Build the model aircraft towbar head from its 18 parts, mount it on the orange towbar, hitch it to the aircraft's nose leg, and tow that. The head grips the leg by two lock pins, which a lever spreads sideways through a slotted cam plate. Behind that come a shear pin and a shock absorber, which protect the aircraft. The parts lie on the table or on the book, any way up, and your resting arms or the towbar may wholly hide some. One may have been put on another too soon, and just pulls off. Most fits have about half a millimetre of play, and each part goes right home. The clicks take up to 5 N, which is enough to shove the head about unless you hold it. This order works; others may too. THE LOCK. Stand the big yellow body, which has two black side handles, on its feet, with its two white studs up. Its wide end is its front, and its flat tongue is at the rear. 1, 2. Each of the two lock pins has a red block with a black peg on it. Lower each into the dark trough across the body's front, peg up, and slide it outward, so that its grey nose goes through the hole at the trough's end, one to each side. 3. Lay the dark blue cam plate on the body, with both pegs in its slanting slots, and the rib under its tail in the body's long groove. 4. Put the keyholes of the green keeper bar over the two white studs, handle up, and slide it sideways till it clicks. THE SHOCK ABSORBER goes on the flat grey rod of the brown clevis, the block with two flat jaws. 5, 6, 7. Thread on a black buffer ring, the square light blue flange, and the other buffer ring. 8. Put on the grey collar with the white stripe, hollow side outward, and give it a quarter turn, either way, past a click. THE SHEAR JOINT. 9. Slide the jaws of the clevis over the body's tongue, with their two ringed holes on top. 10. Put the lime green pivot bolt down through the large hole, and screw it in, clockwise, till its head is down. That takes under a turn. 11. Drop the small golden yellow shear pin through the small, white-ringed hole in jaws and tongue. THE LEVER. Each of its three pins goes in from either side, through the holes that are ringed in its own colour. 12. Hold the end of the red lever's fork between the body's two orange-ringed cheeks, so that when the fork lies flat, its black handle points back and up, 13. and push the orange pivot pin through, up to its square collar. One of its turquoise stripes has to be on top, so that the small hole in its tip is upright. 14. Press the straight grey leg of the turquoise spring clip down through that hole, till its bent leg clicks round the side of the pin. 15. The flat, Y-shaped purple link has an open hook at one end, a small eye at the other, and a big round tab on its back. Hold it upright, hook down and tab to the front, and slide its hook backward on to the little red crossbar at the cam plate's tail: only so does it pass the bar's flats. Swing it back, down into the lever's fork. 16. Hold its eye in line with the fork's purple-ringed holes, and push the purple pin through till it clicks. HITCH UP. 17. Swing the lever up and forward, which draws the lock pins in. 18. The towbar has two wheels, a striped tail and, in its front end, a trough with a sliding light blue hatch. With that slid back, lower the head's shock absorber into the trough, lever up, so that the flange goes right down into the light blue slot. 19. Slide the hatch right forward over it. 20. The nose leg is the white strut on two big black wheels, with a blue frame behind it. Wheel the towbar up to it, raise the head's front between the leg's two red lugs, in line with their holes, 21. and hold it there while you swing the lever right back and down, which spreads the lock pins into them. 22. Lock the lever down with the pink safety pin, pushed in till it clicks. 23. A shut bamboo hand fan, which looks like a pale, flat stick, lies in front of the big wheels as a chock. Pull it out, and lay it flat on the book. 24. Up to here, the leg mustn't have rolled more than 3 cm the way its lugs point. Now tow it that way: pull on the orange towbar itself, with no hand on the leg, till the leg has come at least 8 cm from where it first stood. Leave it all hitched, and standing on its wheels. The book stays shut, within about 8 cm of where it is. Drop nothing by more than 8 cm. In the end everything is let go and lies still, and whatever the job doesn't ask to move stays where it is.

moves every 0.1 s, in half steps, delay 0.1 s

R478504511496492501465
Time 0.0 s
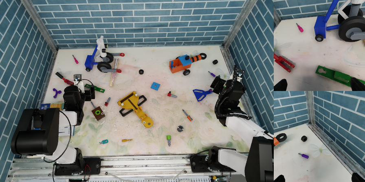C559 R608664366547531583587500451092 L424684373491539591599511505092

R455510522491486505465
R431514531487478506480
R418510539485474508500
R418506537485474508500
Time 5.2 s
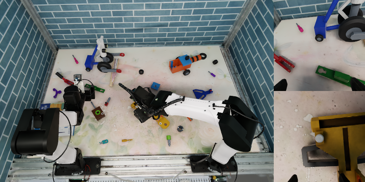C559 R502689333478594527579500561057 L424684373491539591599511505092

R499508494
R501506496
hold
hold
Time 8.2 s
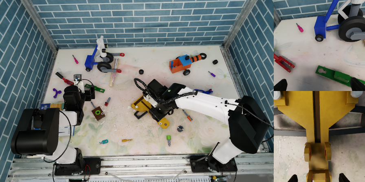C559 R520689332488598513574500567057 L424684373491539591599511505092

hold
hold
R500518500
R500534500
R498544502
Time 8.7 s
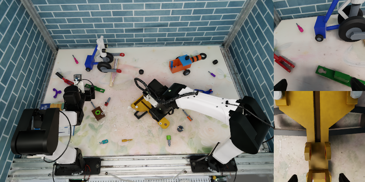C559 R521690332489599512574500568057 L424684373491539591599511505092

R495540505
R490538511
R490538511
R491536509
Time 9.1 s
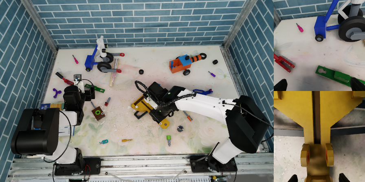C559 R521695332488599513574500568057 L424684373491539591599511505092

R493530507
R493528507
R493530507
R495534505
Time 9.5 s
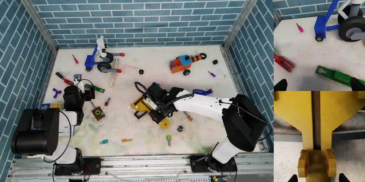C559 R520697333488598513574500568057 L424684373491539591599511505092

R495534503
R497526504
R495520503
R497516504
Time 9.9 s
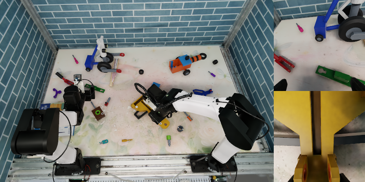C559 R520699333488598513574500568057 L424684373491539591599511505092

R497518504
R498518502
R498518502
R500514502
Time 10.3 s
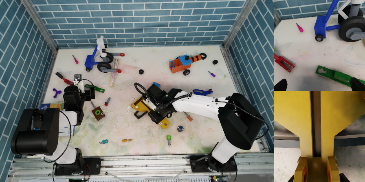C559 R520700333488598513574500568057 L424684373491539591599511505092

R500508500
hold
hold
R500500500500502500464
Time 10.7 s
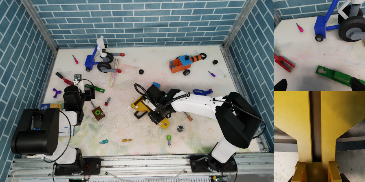C559 R520701333488599512574500568057 L424684373491539591599511505092

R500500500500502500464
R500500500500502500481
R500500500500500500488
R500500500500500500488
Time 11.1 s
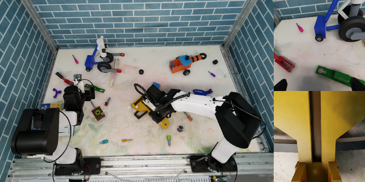C559 R520701333489599512574500568034 L424684373491539591599511505092

R500500500500502500487
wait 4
R498484502500494498490
R493468505500486498490
R486460510499472496490
R478456515501458496490
R471458522500448498490
R471464522502444498490
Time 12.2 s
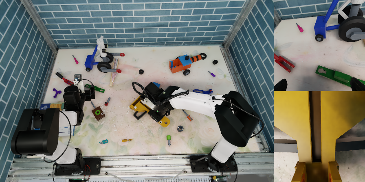C559 R518697334490599509562499579034 L424684373491539591599511505092

R473468522500442498490
R471472520500440498490
R471474520500438500490
R469474520500438500490
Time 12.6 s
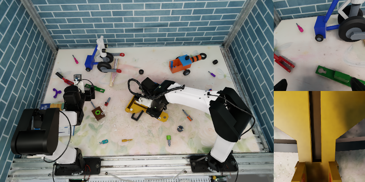C559 R514696337492599505540498592034 L424684373491539591599511505092

R471476518500438502490
R471476518500438502490
R471478518499438504490
R471478516499438504490
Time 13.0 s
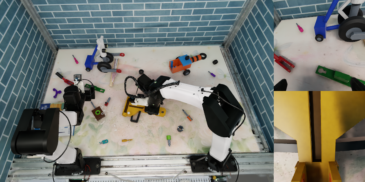C559 R511696340492600502514499599034 L424684373491539591599511505092

R469478516497438506490
R472478514497438506490
R472478512497436506490
R474480511495436507490
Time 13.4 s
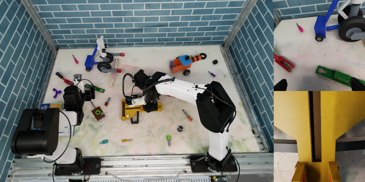C559 R507696343492600500487499599034 L424684373491539591599511505092

R474482511495436507490
R475482509495438507490
R477482507495438507490
R477482505493438509490
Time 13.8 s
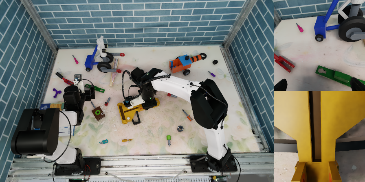C559 R504696346491600497461499592034 L424684373491539591599511505092

R477484503493438509490
R479486503493438509490
R482488499493438509490
R482488499490440511490
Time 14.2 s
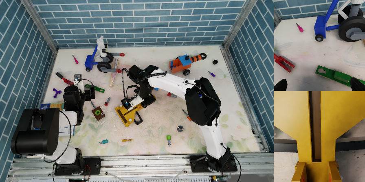C559 R501697348491599494438499578034 L424684373491539591599511505092

R487486494491454509490
R491488493491466509490
R494492487491474507490
R493496489491480507490
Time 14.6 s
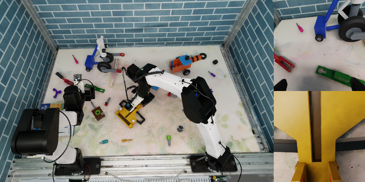C559 R500698349490599491427499568034 L424684373491539591599511505092

R493500491493482507490
R493494493493486507490
R491488493495490507490
R491488491495492507490
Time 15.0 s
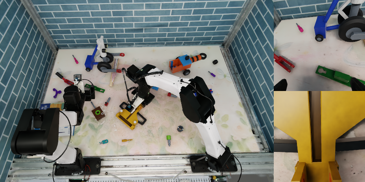C559 R500699349491599490424499565034 L424684373491539591599511505092

R493486491493494505490
R493486491493494505490
R493486491493494505490
R495488491493496505490
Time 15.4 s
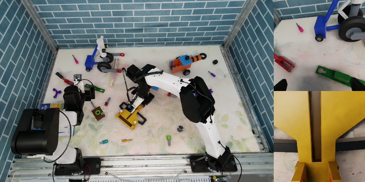C559 R499699349489599489423498564034 L424684373491539591599511505092

R497490492495496503490
R501494494
R503494496
R500496500
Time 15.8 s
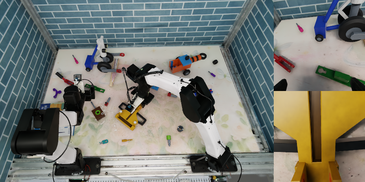C559 R499698347488598487422499562034 L424684373491539591599511505092

R500496502
R500496502
hold
hold
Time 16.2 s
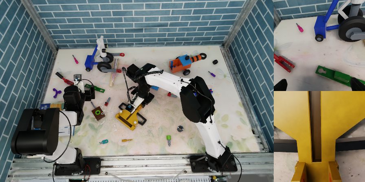C559 R499698348488598487422499562034 L424684373491539591599511505092

R498504500
R498510500
R496514497
R496516497
R496518497
R499522496
R499522494
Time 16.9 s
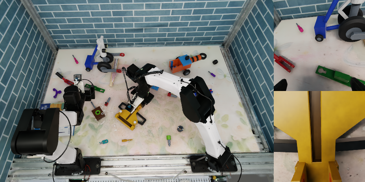C559 R499699348487598488422498562034 L424684373491539591599511505092

R501520494
R501518494
R499516494
R501516494
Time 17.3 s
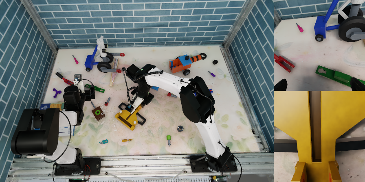C559 R499699348487598488422498562034 L424684373491539591599511505092

R501516494
R501514494
R498510498
R498506500
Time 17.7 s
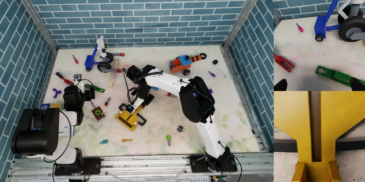C559 R499701348488598488422498562034 L424684373491539591599511505092

R500504500
hold
hold
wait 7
R500502500500500498514
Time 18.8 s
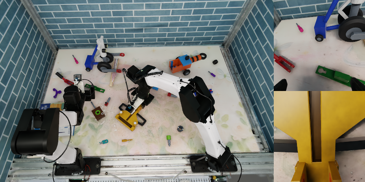C559 R499701348488598487422498563034 L424684373491539591599511505092

R500502500500500498511
R500502500500500500508
hold
R500496502
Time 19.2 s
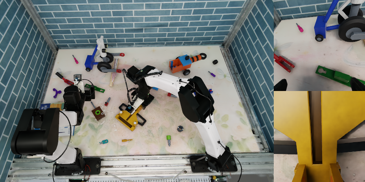C559 R499702347488598487423499564044 L424684373491539591599511505092

R500496502
R501478504
R505460507
R505444507
R505434505
R512430502500502500500
R518428503500504498500
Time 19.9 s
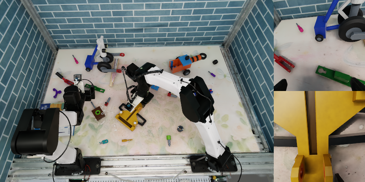C559 R498695348488598487423499564044 L424684373491539591599511505092

R531436508500514498500
R540442516503522496500
R552452521503532494500
R555458526505536495500
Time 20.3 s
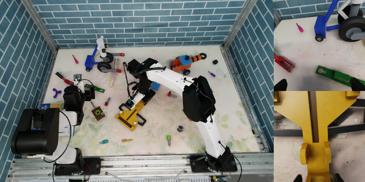C559 R502691351488598487429501571044 L424684373491539591599511505092

R563464529505542493500
R570470530505548491500
R576472531508552489500
R578474533508554489500
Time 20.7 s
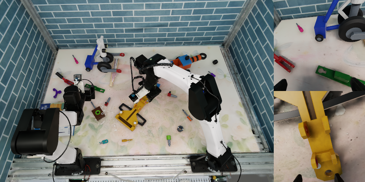C559 R512690354490599488447505585044 L424684373491539591599511505092

R576474533510554489500
R576476535512556490500
R576478531512556490500
R576478531512556490500
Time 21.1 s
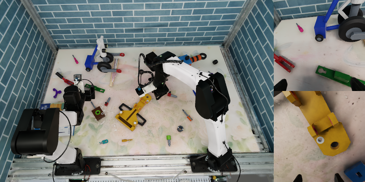C559 R522690358492599490469507595044 L424684373491539591599511505092

R575478529514556490500
R575478529514556490500
R577480525514556490500
R575480525513556492500
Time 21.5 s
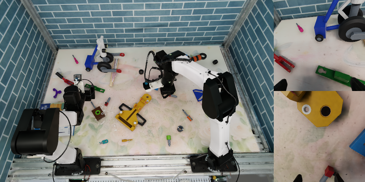C559 R532690361495600493496507600044 L424684373491539591599511505092

R556480518513542494500
R548482517513536494500
R542484514513532494500
R542486514511530493500
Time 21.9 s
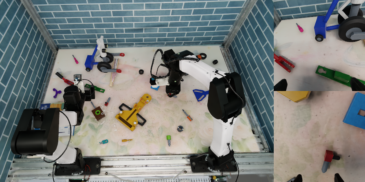C559 R540690362497600495518506598044 L424684373491539591599511505092

R542484514511528493500
R536486515511522493500
R529490510511518495500
R525492510511514495500
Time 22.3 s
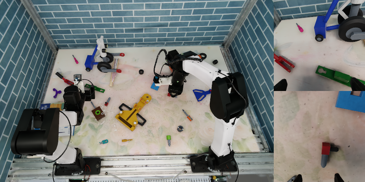C559 R544692362498600495528505596044 L424684373491539591599511505092

R525492510511514495500
R524492514513512496500
R524490514513512496500
R520484513513508496500
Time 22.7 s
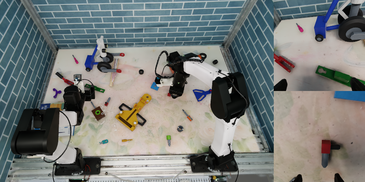C559 R546694362499600495532505595044 L424684373491539591599511505092

R516480514512506498500
R514478514512504498500
R514478512510502497500
R513478510510502497500
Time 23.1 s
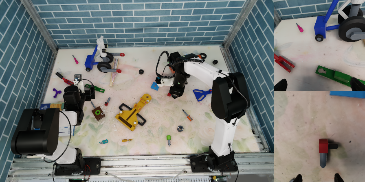C559 R546694362499600496533504594044 L424684373491539592599511505092

R513480508508502497500
R511482508508502497500
R509490505506502497500
R506498503
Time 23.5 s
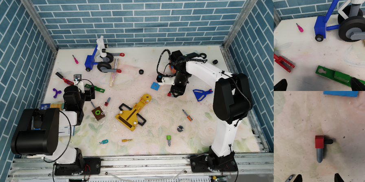C559 R547691363500600500534500594044 L424684373491539592599511505092

hold
hold
hold
hold
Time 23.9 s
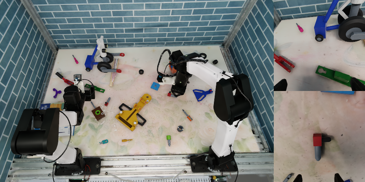C559 R548691364501600501535499594042 L424684373491539592599511505092

R498520500498500500490
R498536500498500500490
R498548498498500500495
R498546500
R498544502
